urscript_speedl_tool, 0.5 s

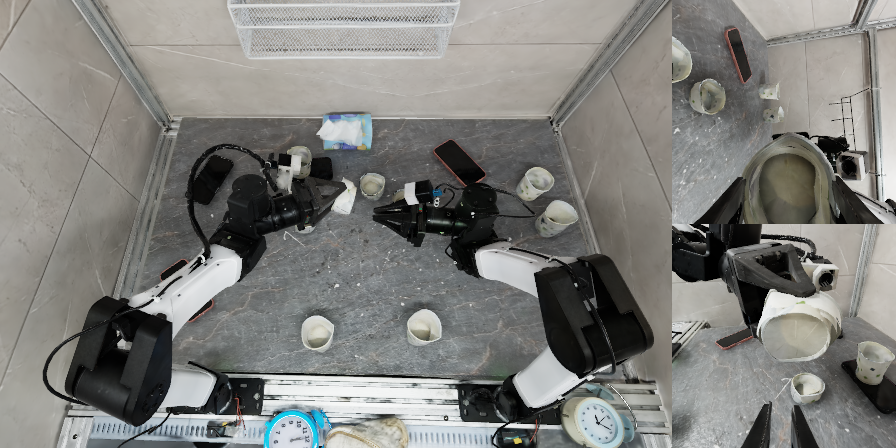R 78 659 323, -99 3 13, 13 6 99, 11. L -12 626 351, 89 18 42, 22 -97 -5, 56. Camera 842, -2 91 42, 100 2 0

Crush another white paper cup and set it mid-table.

speedl(in_tool([-0.038, 0.042, -0.201, -0.76, -0.29, 0.45]), a=5) # right
rq_move(209) # right
speedl(in_tool([0.057, -0.069, 0.050, 0.69, -0.18, 0.68]), a=5) # left
rq_move(109) # left
